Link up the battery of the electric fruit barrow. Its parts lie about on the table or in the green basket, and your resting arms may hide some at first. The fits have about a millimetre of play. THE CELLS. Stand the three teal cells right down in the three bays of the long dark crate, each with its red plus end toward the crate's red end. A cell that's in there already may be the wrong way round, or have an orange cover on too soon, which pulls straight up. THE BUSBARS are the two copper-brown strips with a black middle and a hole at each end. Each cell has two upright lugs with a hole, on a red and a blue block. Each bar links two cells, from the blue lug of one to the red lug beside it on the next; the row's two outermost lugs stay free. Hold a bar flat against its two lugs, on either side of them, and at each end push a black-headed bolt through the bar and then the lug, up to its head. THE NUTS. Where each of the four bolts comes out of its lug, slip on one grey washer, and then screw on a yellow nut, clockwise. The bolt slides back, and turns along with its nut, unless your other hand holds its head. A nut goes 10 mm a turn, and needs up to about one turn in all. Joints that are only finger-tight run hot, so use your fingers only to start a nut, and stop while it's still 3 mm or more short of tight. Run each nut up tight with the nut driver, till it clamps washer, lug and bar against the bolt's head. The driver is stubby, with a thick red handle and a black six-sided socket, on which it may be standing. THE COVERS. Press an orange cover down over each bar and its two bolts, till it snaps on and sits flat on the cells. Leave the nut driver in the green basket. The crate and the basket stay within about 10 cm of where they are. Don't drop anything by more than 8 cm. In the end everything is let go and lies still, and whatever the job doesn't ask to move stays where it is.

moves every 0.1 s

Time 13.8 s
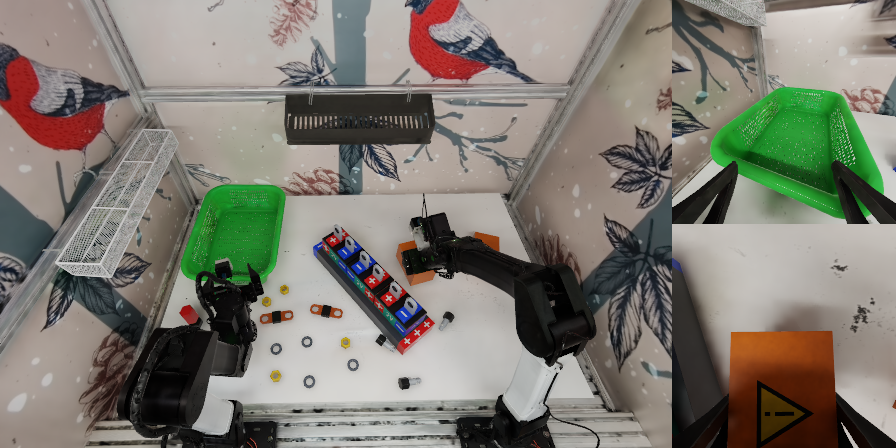C550 R559710388486586549596500528072 L431689368466511593594502534091

R504507498
R504507498
R503506498
R502503499
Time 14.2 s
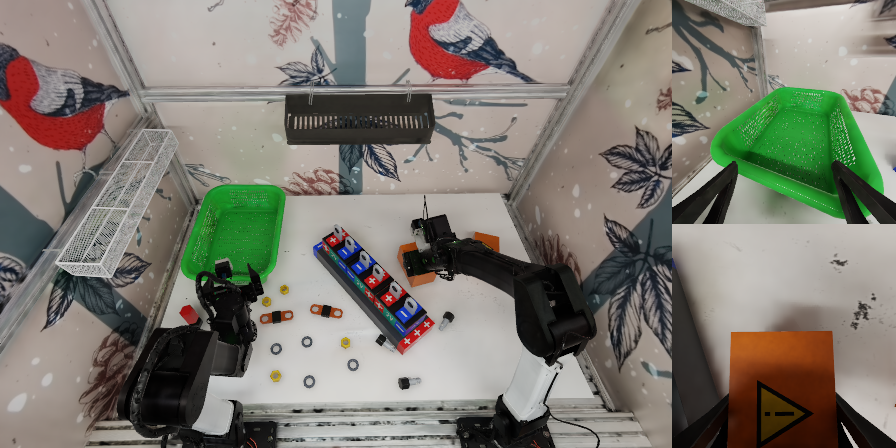C550 R560711387486586548596500528072 L431689368466511593594502534091

hold
hold
R500503500
R500507500
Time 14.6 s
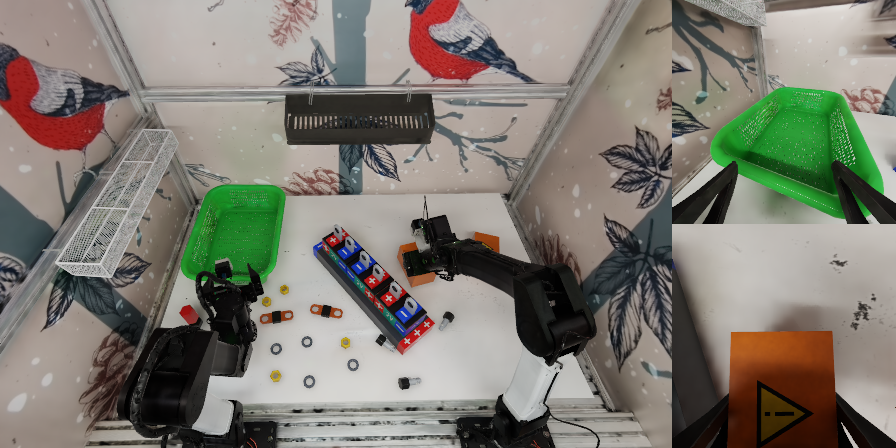C550 R560711388486586549596500528072 L431689368466511593594502534091

R500509500
R500511499
R500509500
R499508501
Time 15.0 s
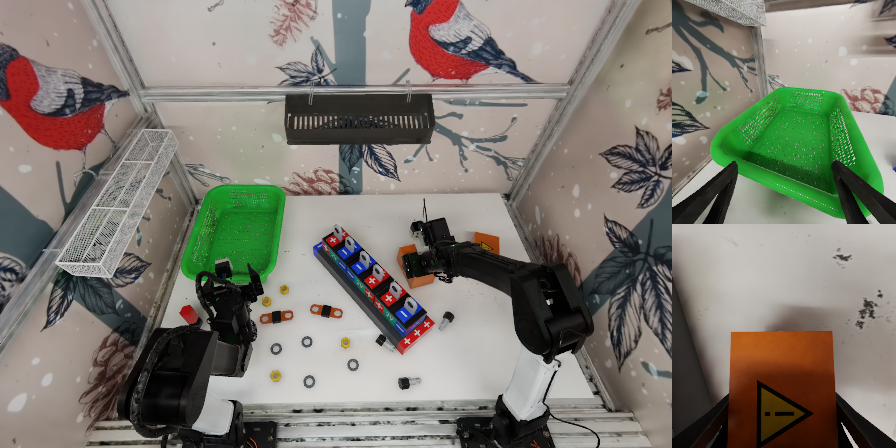C550 R560714388486586549596500527072 L431689368466511593594502534091

R500500500
R500500500500500500490
hold
hold
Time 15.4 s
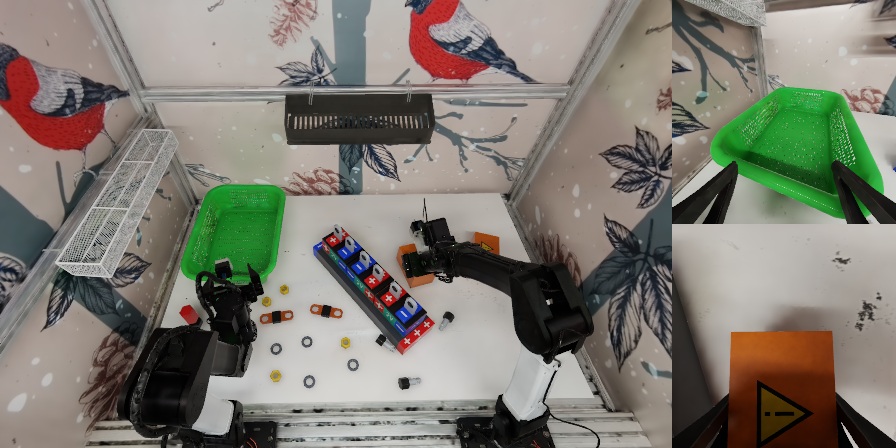C550 R559714388486586550596500527072 L431689368466511593594502534091

R500501499499500500517
R500501499499500500517
R500500499500500500516
hold
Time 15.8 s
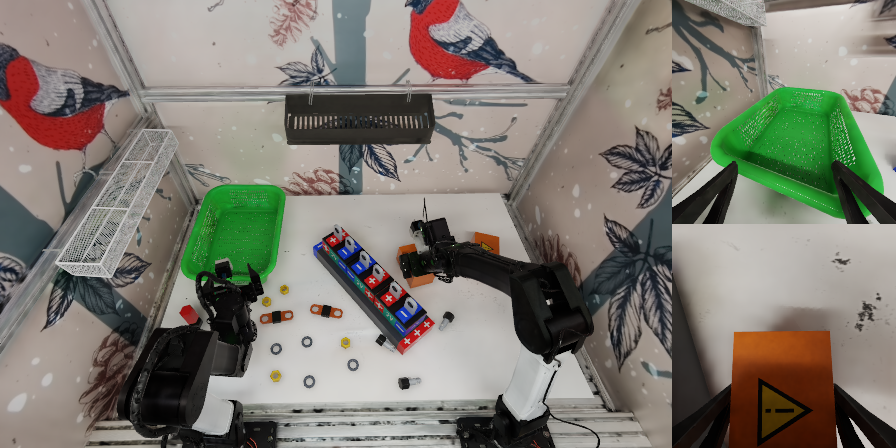C550 R559713388486585550596500527088 L431689368466511593594502534091

hold
R501501498
R501501498
R501501498
R500501498
hold
R500487492
R500474486499499500500
R493458475499496500500
R486444468500494500500
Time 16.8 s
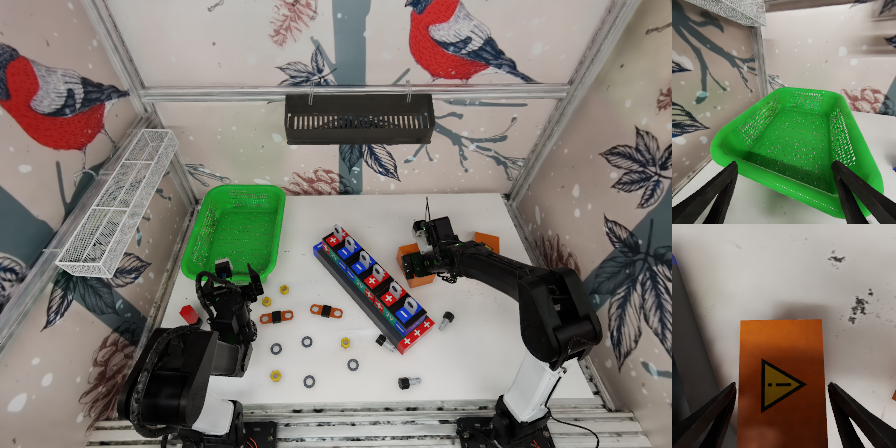C550 R560708384486586549596500528088 L431689368466511593594502534091

R479438461499491500500
R473438457498489499500
R471440455497487498460
R473441452496487498460
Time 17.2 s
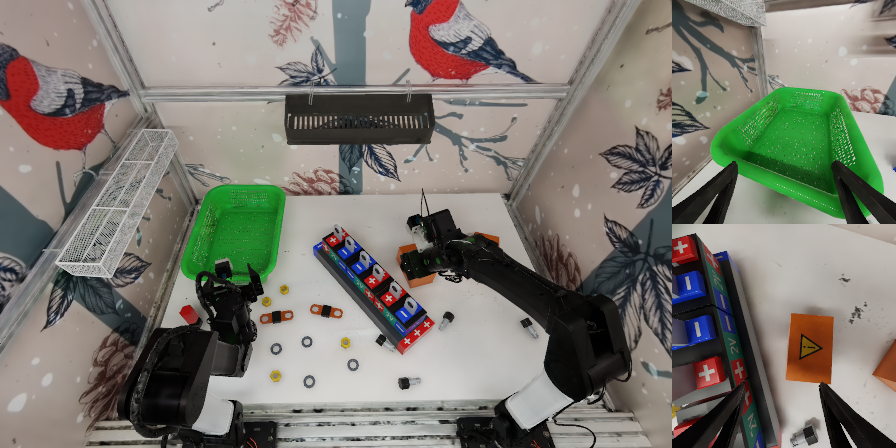C550 R552690373480586547592500539060 L431689368466511593594502534091

R476453452494487497466
R479464454493487496487
R483474457493487495493
R488482466494490496500
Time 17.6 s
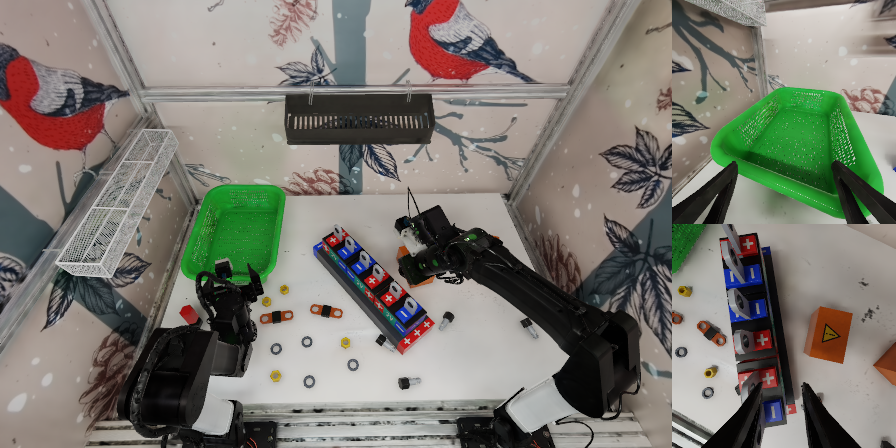C550 R544680361477589539587500550036 L431689368466511593594502534091

R491492472495491496500
R492498478496492497500
R491501481497492497500
R492503483497492497500
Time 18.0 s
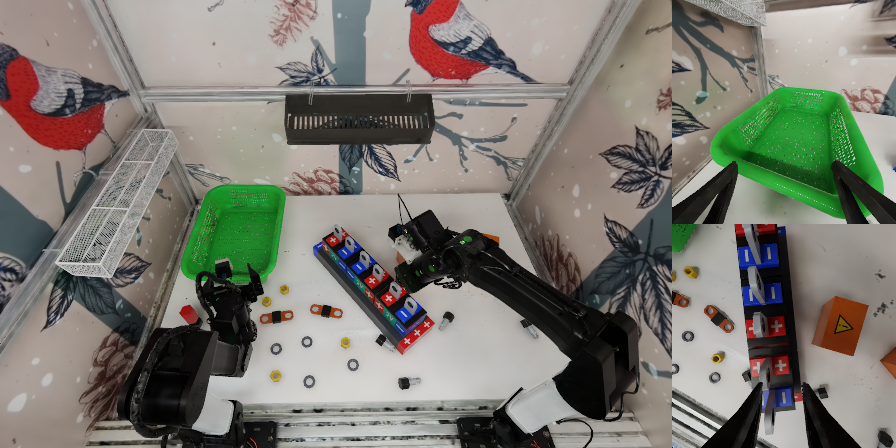C550 R542681356478591534584500554036 L431689368466511593594502534091

R493504485497493497500
R494506486497493497500
R495507487497493497500
R495509487497493497500
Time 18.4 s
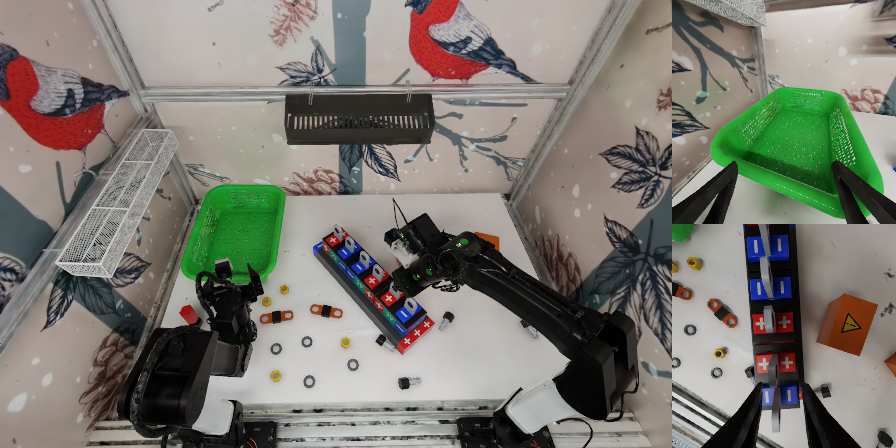C550 R541682354478592532582500557036 L431689368466511593594502534091

R495509487497494497500
R494509488497494497500
R495506490497494498500
R496504493498495498500
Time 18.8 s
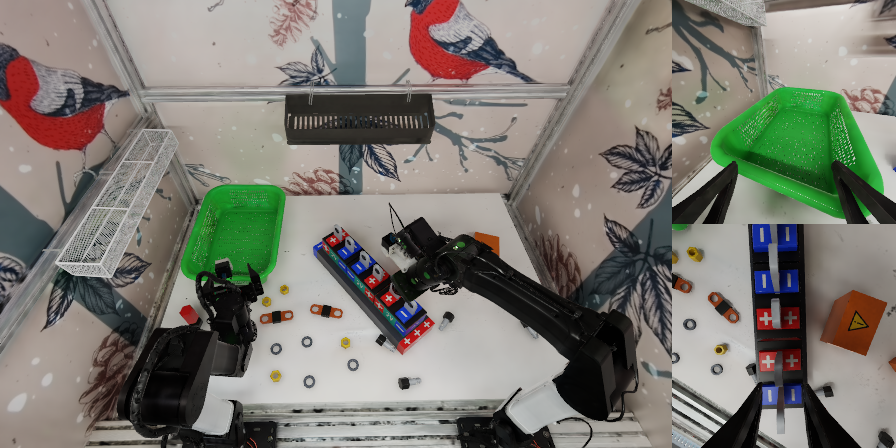C550 R540683352479593530581499559036 L431689368466511593594502534091

R497504494498496498500
R497503493498496498500
R497503494498496498500
R497503494498496498500
R498502495498497499500
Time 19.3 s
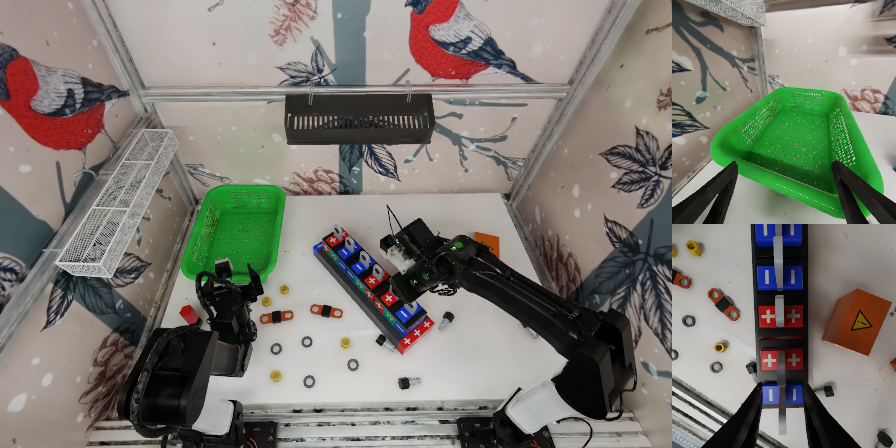C550 R539684351479594529580499561036 L431689368466511593594502534091

R498501497
R499499498
R498498499
R499498500
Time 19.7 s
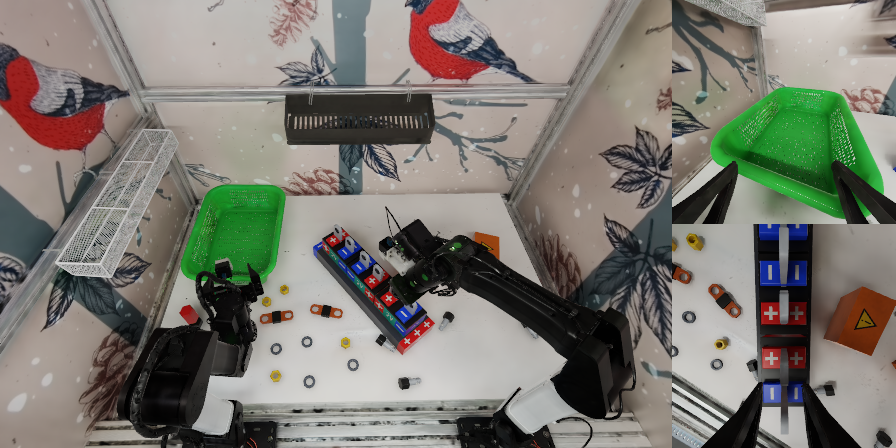C550 R539685350479594527579499562036 L431689368466511593594502534091

R499498500
R499498501
R499498501
R500498501
R500498501
R500498501
R500498501
R500498501
R500498501
R500498501
R500498501
R499498501
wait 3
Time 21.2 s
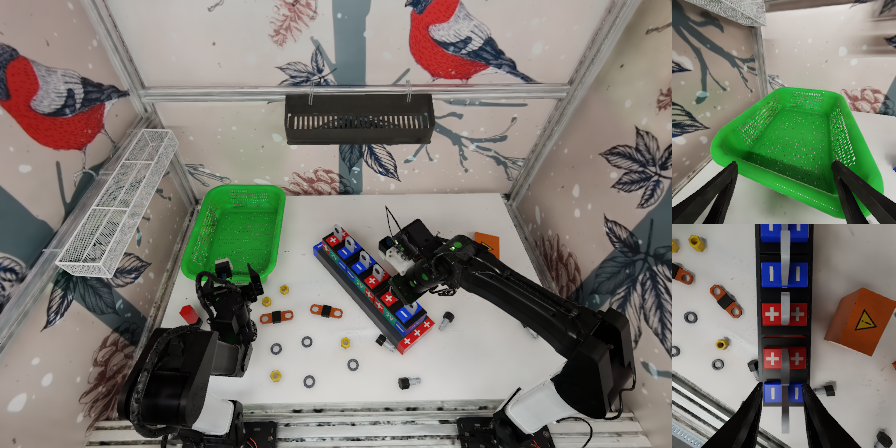C550 R539684350479594527579499562036 L431689368466511593594502534091

hold
R500507505500501500500
R500513508499502500500
R500513509
R499518507
R500520505
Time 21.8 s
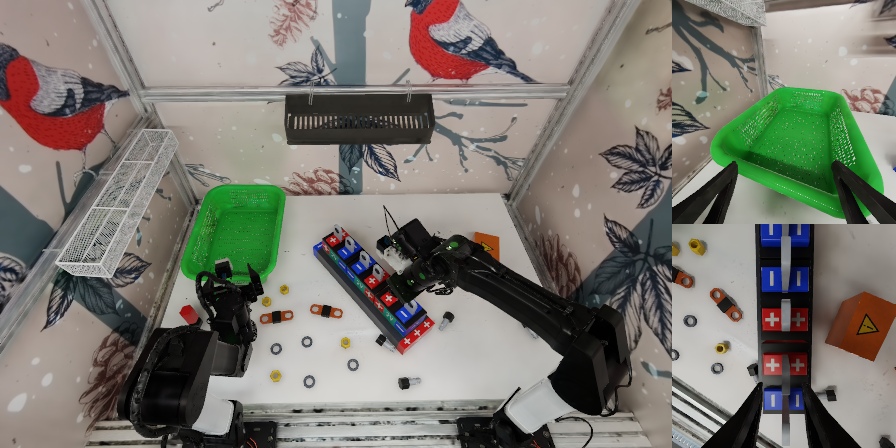C550 R538686352478593528579500562036 L431689368466511593594502534091

R501521504
R503520502
R503520502
R503519503
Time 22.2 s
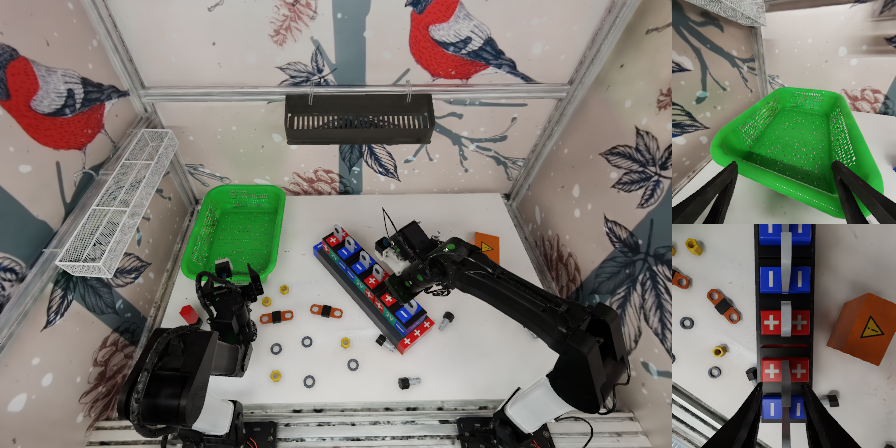C550 R537688352478593529579500562036 L431689368466511593594502534091

R502520503
R502522502498501498500
R503520501498501498500
R504517500498501498500
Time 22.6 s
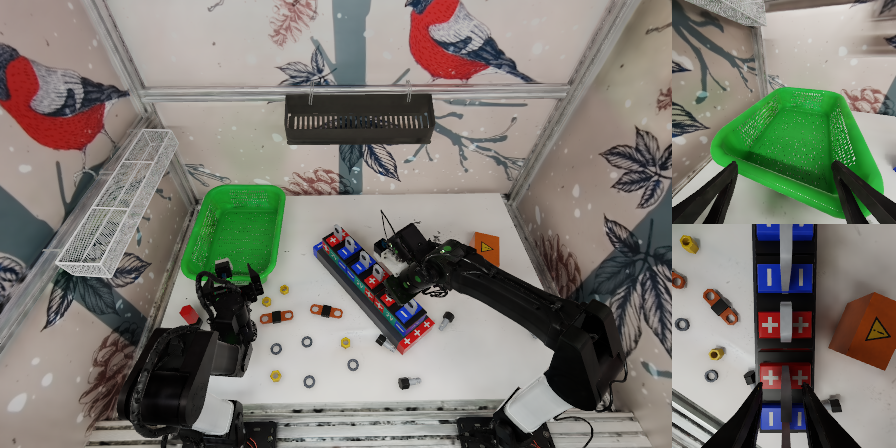C550 R537691353478593529579500562036 L431689368466511593594502534091

R504514500
R504513500498501498500
R505513499498501498500
R505511499498501498500
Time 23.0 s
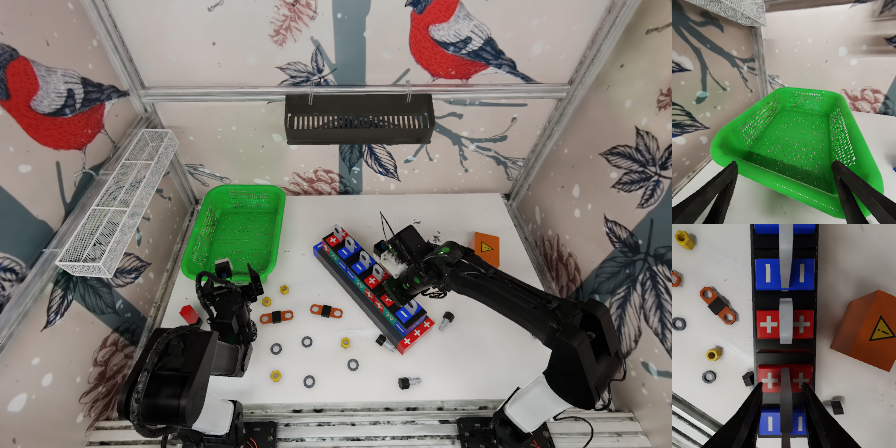C550 R537693353479594528579500562036 L431689368466511593594502534091

R504507500
R502502501
hold
hold
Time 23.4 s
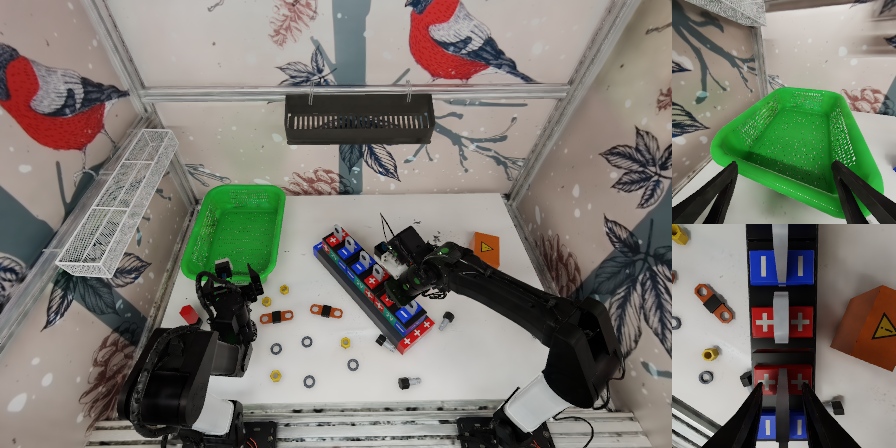C550 R537694353479594527579500561036 L431689368466511593594502534091

R501500500500501500464
R501500500500500500464
R500500500500500500485
R500500500500500500493
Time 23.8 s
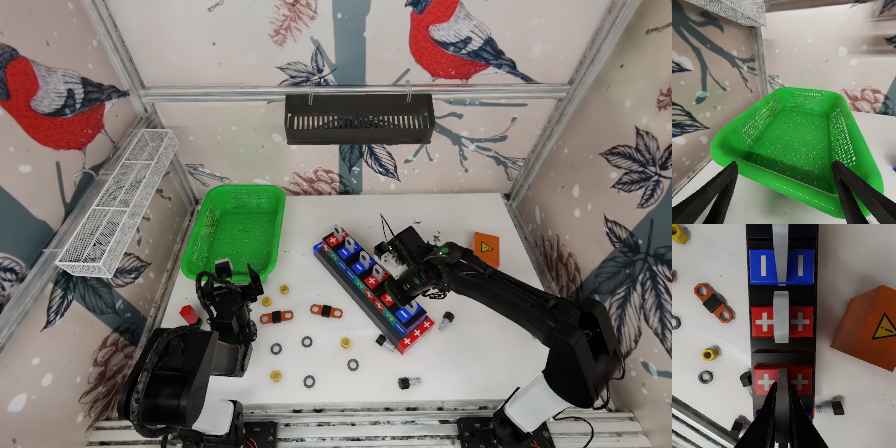C550 R537694353479594527579500561008 L431689368466511593594502534091

R500500500500501500493
R500500500500500500493
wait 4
R500491500
R501483500
R500475500
R500466501
R500459500
R501456499
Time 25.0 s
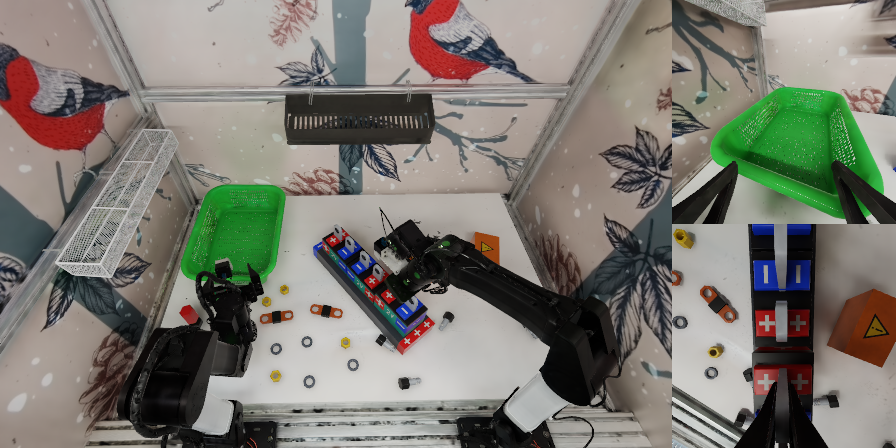C550 R537690353480595526579500561008 L431689368466511593594502534091

R501456499
R501457498
R501457498
R500458500
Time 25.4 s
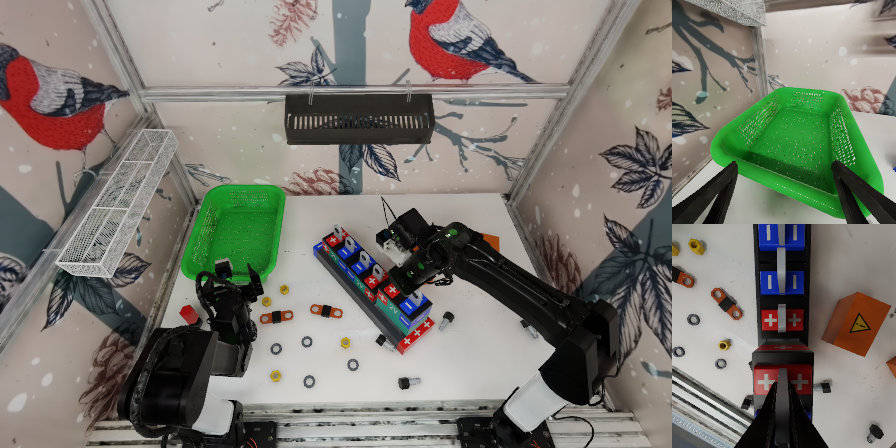C550 R538680352481595524579500561008 L431689368466511593594502534091

R498457501503500502493
R498456502503500503493
R498464501504500503493
R498473500504500503493
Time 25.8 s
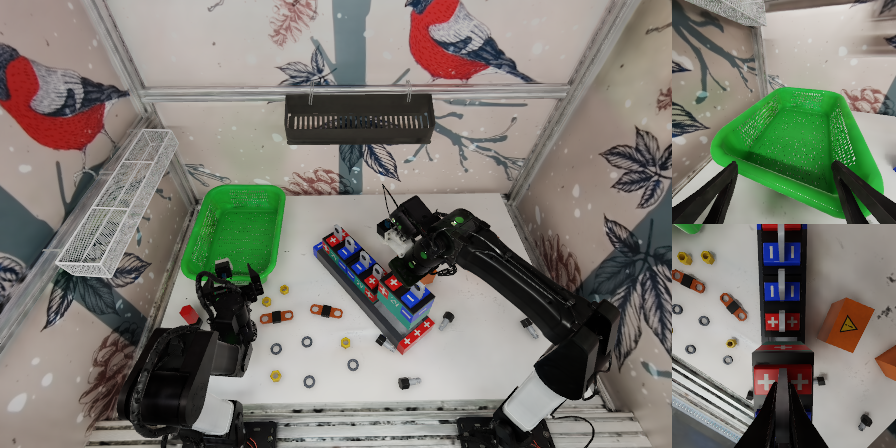C550 R538673353481595524579500561008 L431689368466511593594502534091

R499481500503500503493
R498481501504500503493
R496480503505500504493
R496480504505500504493
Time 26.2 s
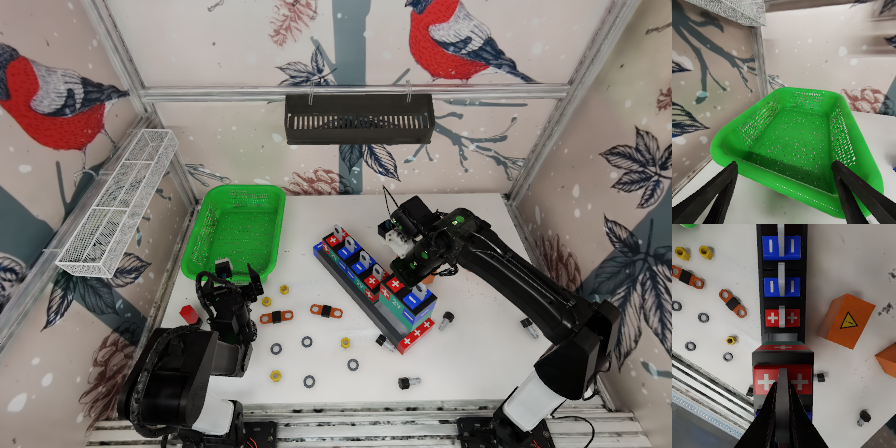C550 R539673352482596523579500561008 L431689368466511593594502534091

R496482504505500504493
R497486502504500503493
R498491500502500502493
R499494499
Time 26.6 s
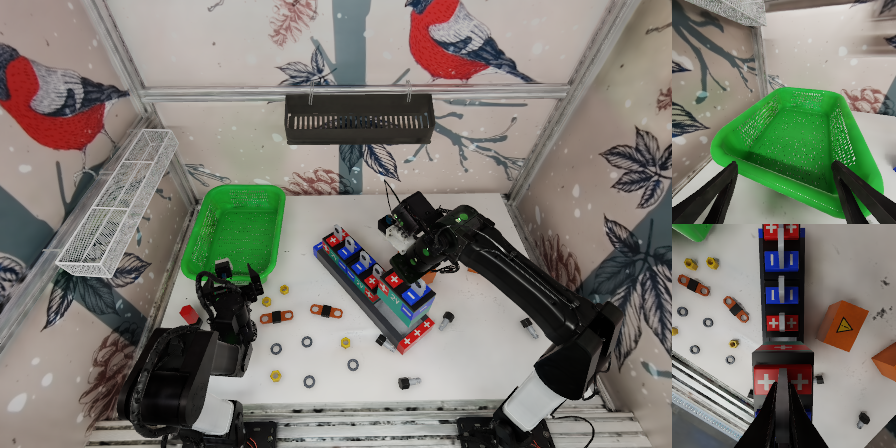C550 R538670353480595525579500561008 L431689368466511593594502534091

R500494500
R500496500
R500496500
R510499500500508500493
R520501501499517500493
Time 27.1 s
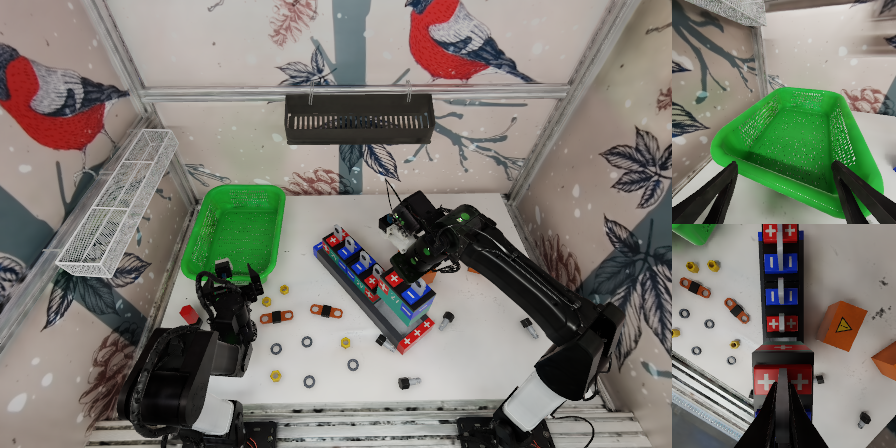C550 R538669353480594526581501559008 L431689368466511593594502534091

R527505501497523500493
R533511501495527498493
R535517500493528497493
R533520498492528497493
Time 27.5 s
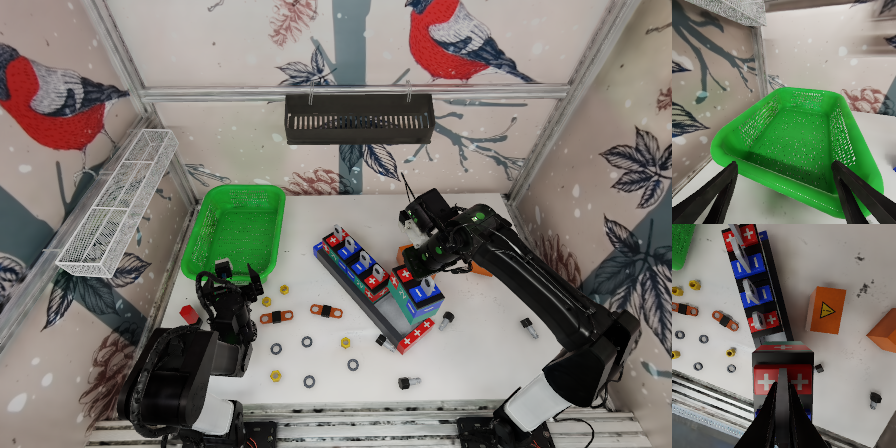C550 R546668354485595529593503537008 L431689368466511593594502534091

R533519497492529497493
R533517497493529498493
R534516497494529498493
R534517497494529497493
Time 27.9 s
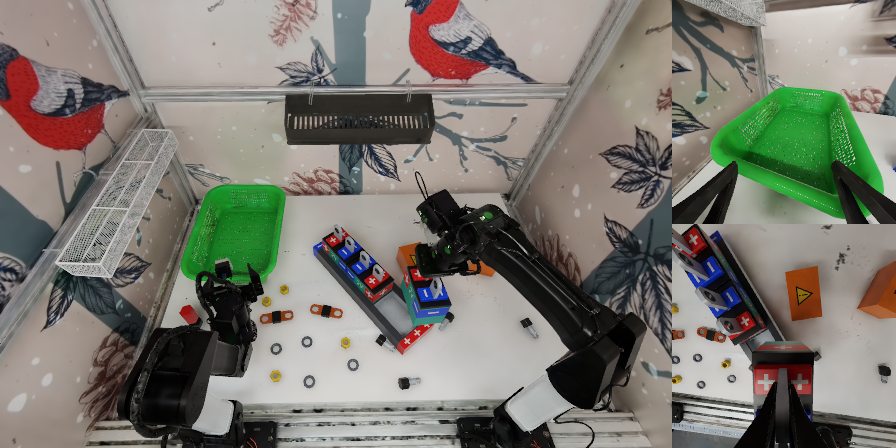C550 R555671355493596528599505510008 L431689368466511593594502534091

R534518496494529497493
R533518496493529497493
R534518495494529497493
R534518495494529496493
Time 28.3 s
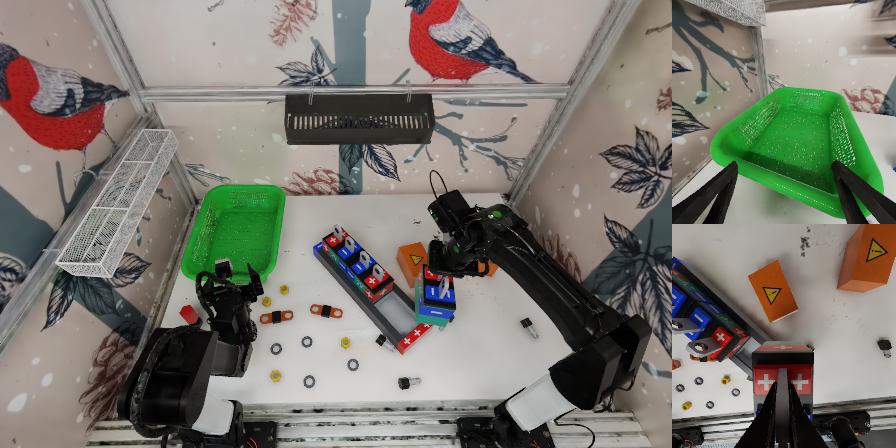C550 R563673356500596526598505482008 L431689368466511593594502534091

R534518494494529496493
R534518494494529496493
R534518493494529496493
R535518492494529495493
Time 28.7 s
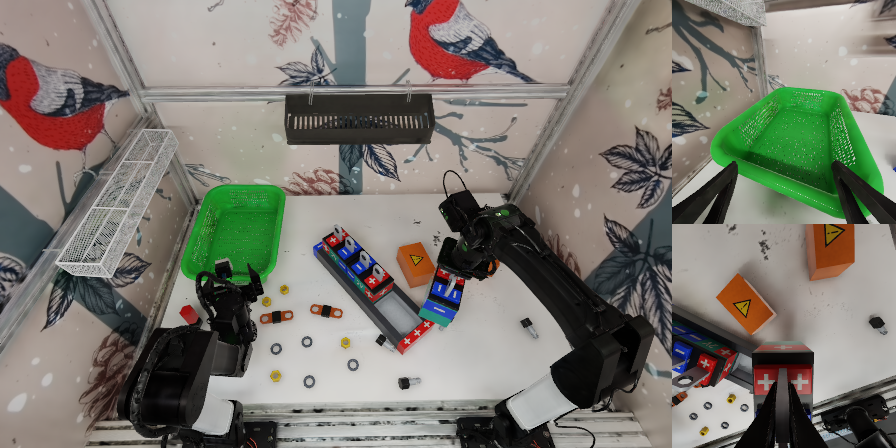C550 R570674357506597524591505458008 L431689368466511593594502534091

R535518491494529495493
R535518491494529495493
R535519491494530495493
R534519490493529494493
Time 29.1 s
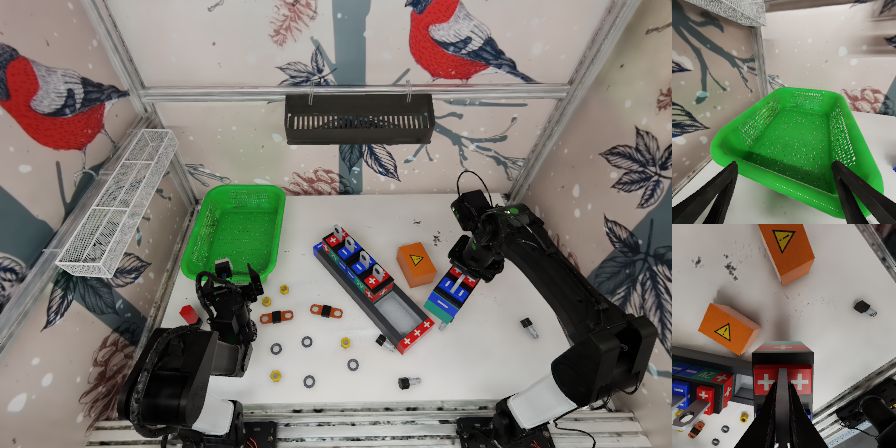C550 R580676358513597522573505432008 L431689368466511593594502534091

R534520490493529494493
R534521489492529494493
R535523489492529494493
R535525489491529493493
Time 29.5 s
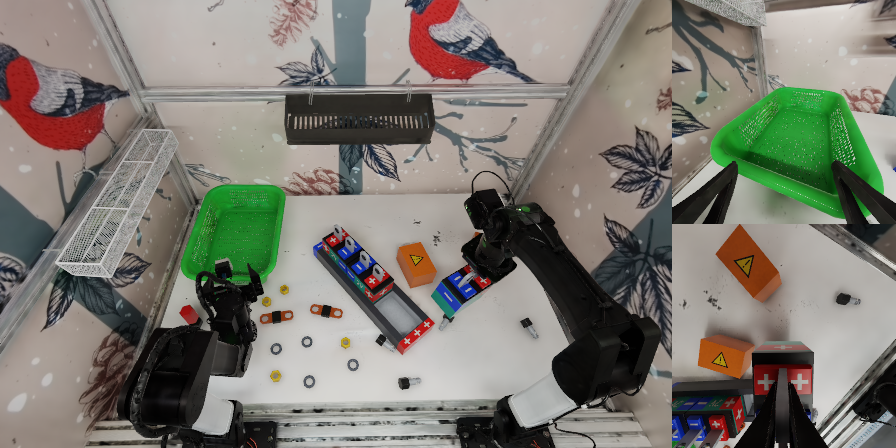C550 R588677358519596519551507414008 L431689368466511593594502534091

R534526489490529493493
R533526489490529493493
R533525489491529493493
R534523488491529493493
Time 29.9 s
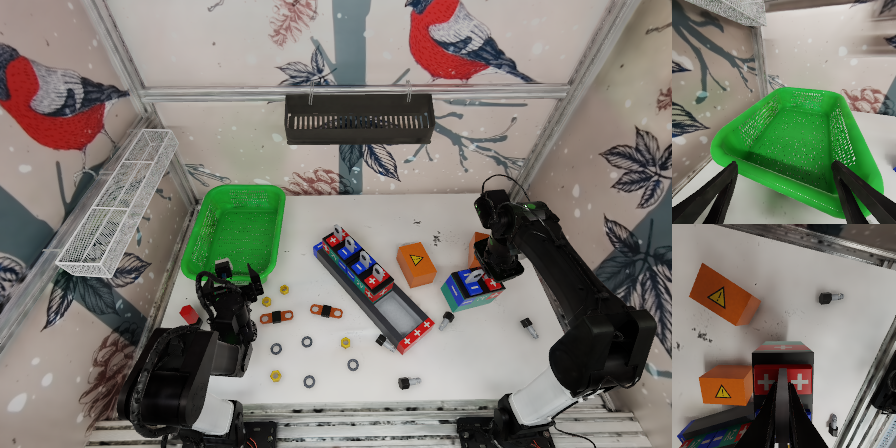C550 R596679358523596513528506404008 L431689368466511593594502534091

R534522488491529492493
R534522488491529492493
R534521488492528492493
R532519489492526492493
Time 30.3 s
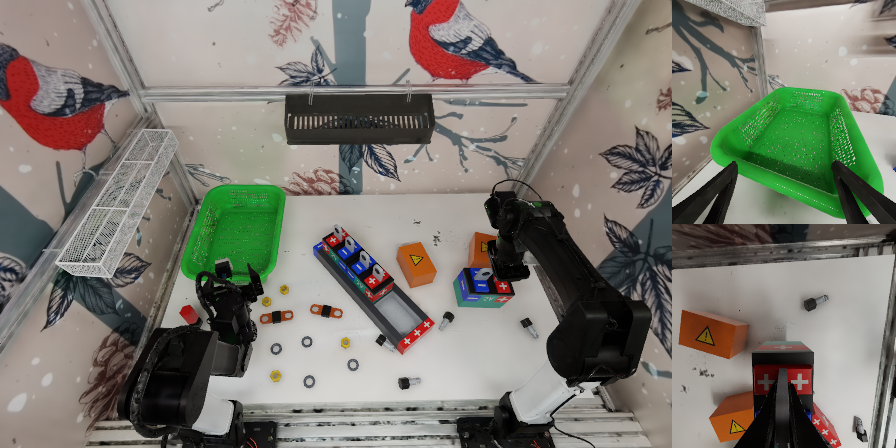C550 R605683358528596504497505400008 L431689368466511593594502534091

R526516489492520493493
R519518490492514493493
R514519490492509494493
R512520490492507495493
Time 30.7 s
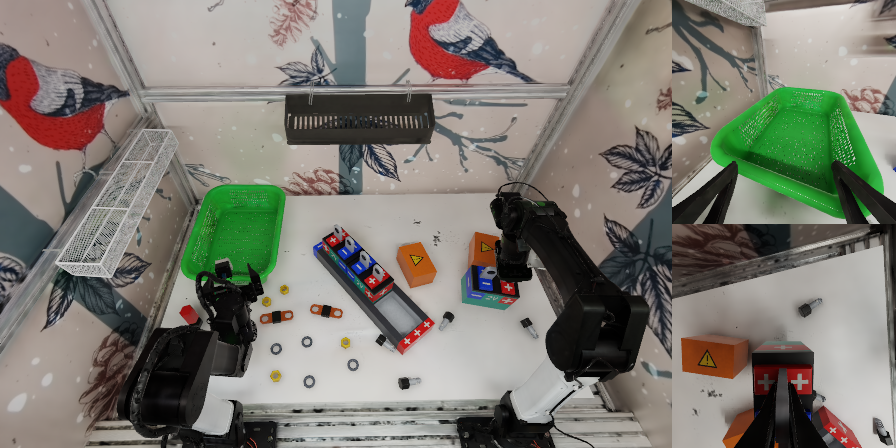C550 R609685358530595502483507402008 L431689368466511593594502534091

R512522489491506495493
R513525488490505495493
R512526487489505495493
R512526487489504495493
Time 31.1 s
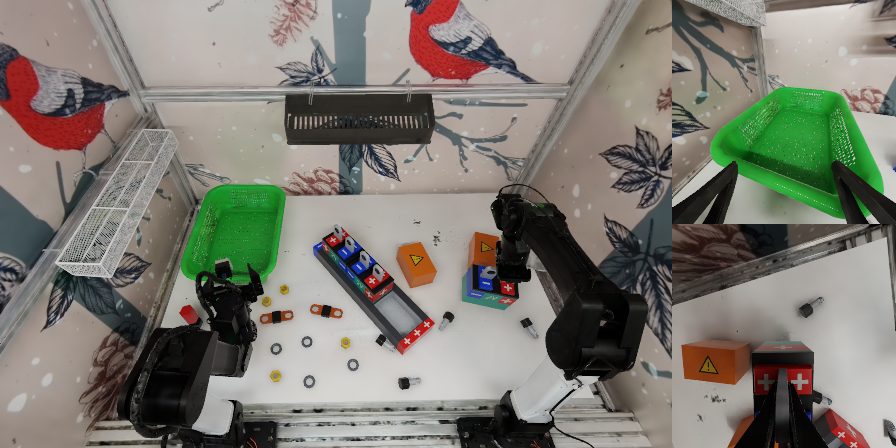C550 R610687359531595501478508403008 L431689368466511593594502534091

R512524487490504495493
R511521486490503495493
R510518486489502495493
R509516486489501495493
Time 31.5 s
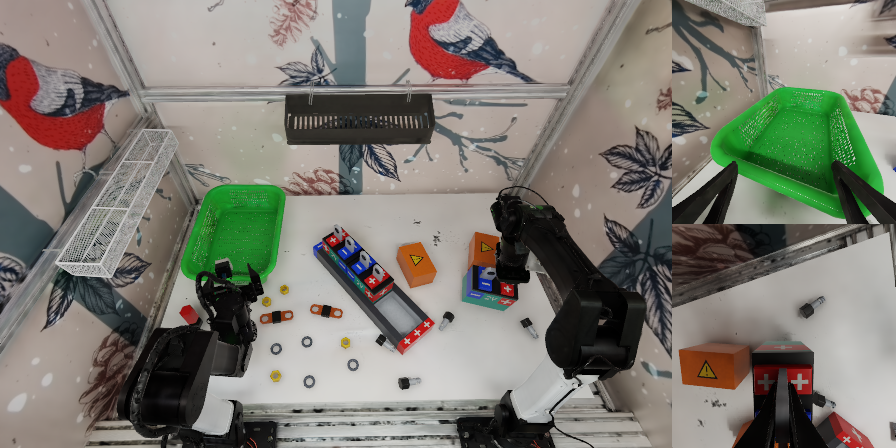C550 R611689359531595501477509403008 L431689368466511593594502534091

R509516486489501495493
R509516486489501496493
R508514486490501496493
R506509489492500497493
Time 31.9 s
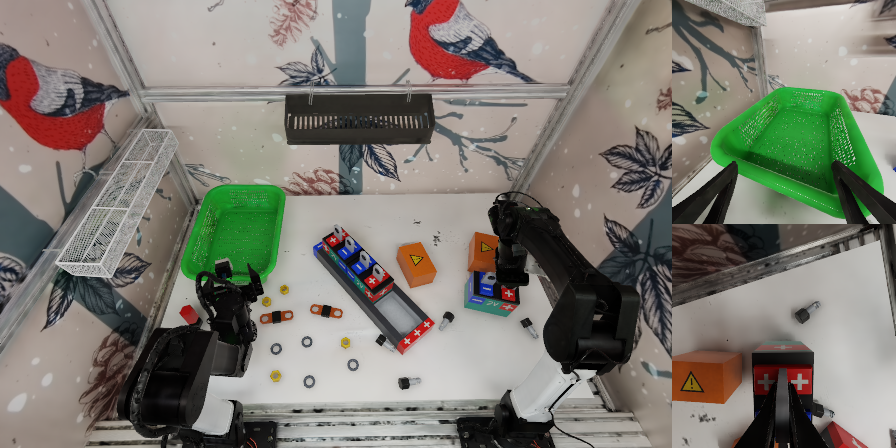C550 R612693357533594495476503403008 L431689368466511593594502534091

R503502492496500498493
R501499495
R500499496
R499499496
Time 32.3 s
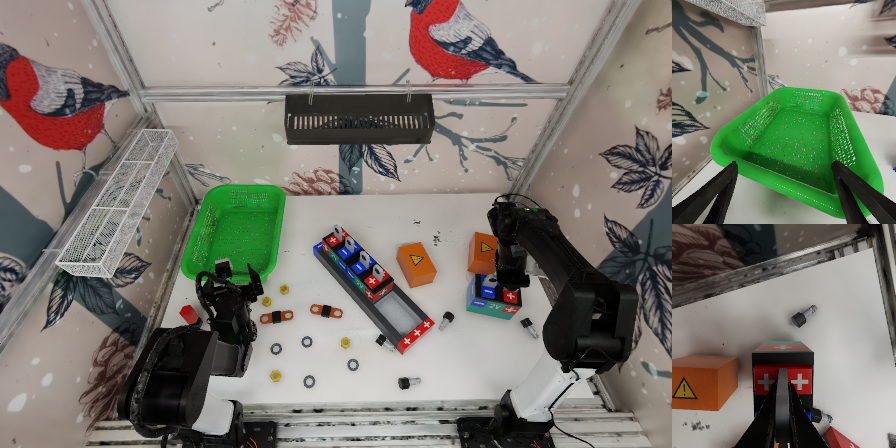C550 R613693356535593493476501403008 L431689368466511593594502534091

R499499497
R499499498
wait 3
R499502500
R499505500500499501493
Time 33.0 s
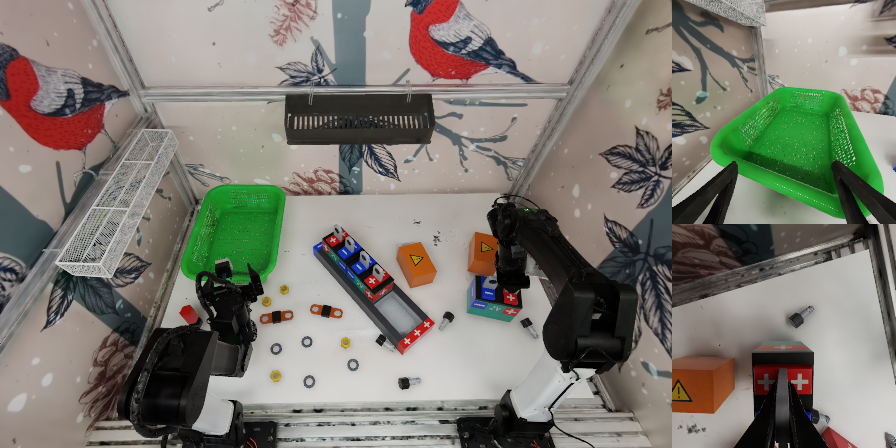C550 R613694355535593491476499403008 L431689368466511593594502534091

R499507501
R499507504
R499508506502498501493
R499509507503498502493
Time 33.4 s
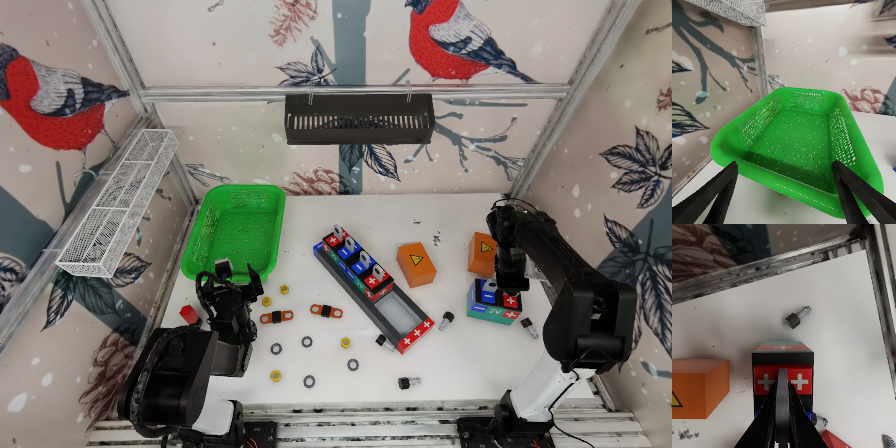C550 R613695354535593490476498403008 L431689368466511593594502534091

R499512507503498502493
R499515507502498502493
R499517508
R498520508
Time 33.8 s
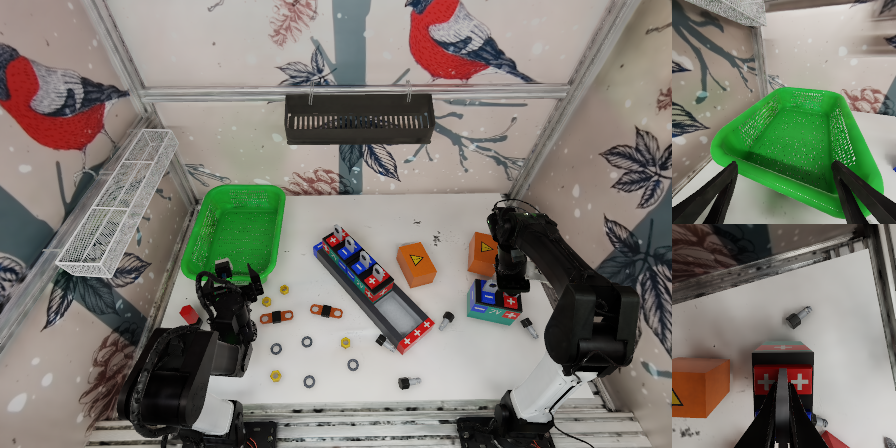C550 R613695354535593491476500403008 L431689368466511593594502534091

R500500500500500500493
hold
hold
hold
R500501500500500500517
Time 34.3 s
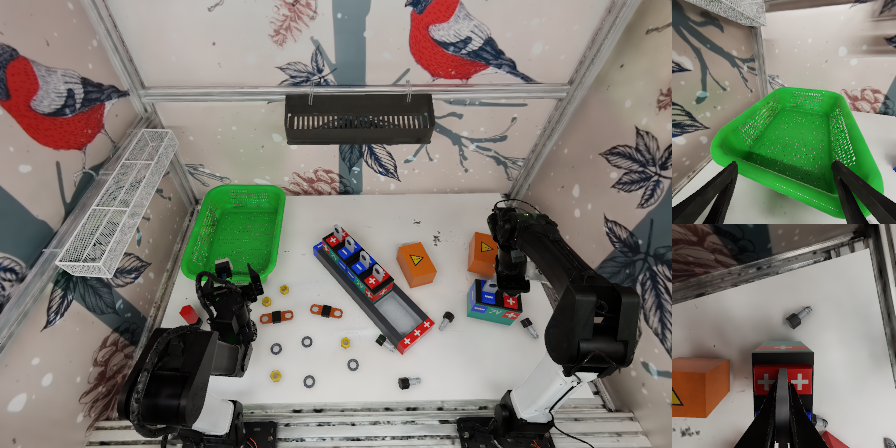C550 R613695354535593491477500403009 L431689368466511593594502534091

R500501500500500500517
R500501500500500500514
R498501501
R498501501
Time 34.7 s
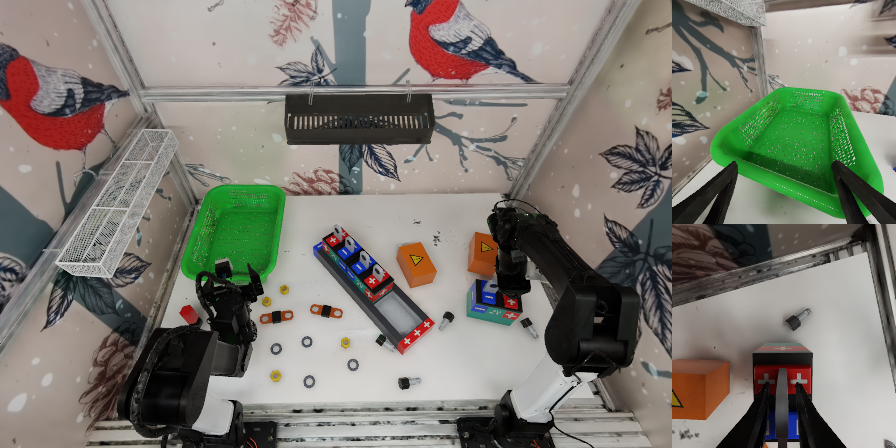C550 R614695354536593491476500403024 L431689368466511593594502534091

R498501501
R498501501
R498502501
R498501501
R498501501
R496497501
R493493502
R493489502
R494486502
R493486501499499501512
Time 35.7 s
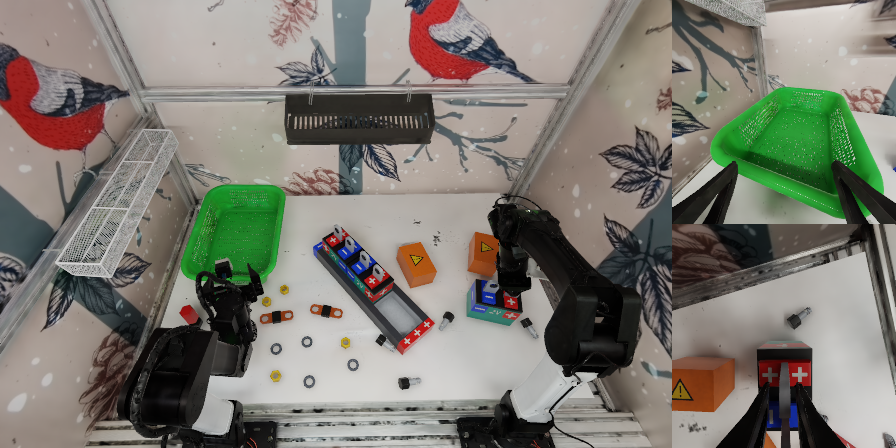C550 R613692354536593492475501403026 L431689368466511593594502534091

R493486500499499501513
R492486499498499501507
R492487499
R493487499
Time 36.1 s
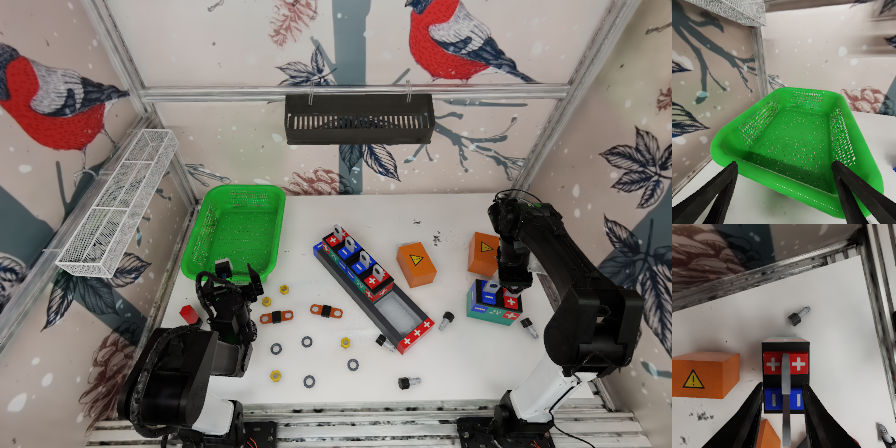C550 R611687355535593493476502403036 L431689368466511593594502534091

R493489499
R493490498
R493490498
R494492499495495502500
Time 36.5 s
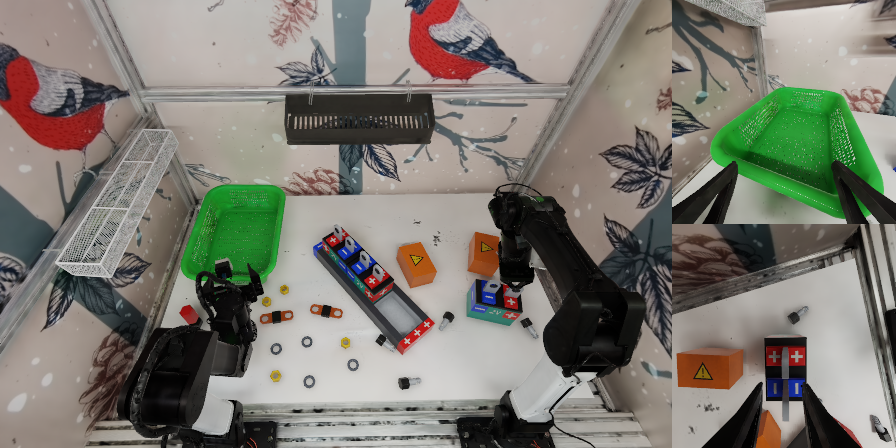C550 R610682355535593494476503403036 L431689368466511593594502534091

R495494499494491503500
R496499499492484505500
R496502499490478507500
R496502501490474508500
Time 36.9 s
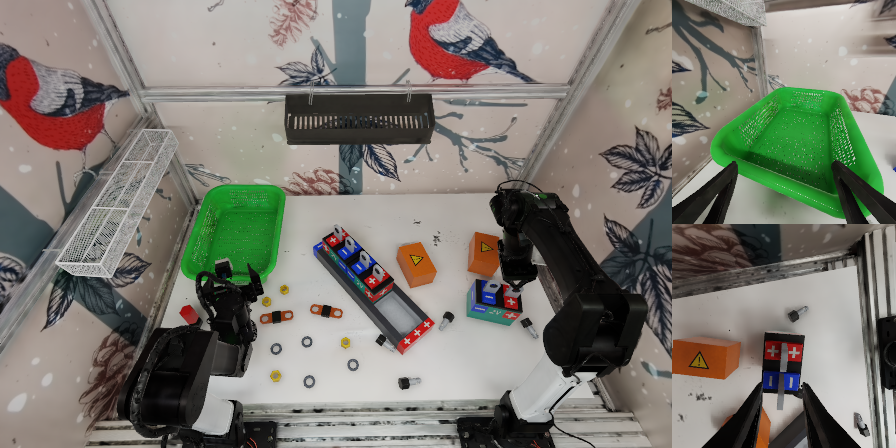C550 R609680355532594494488497401036 L431689368466511593594502534091

R496501502490472509500
R497501503491471509500
R497501503492470509500
R497502503493470509500
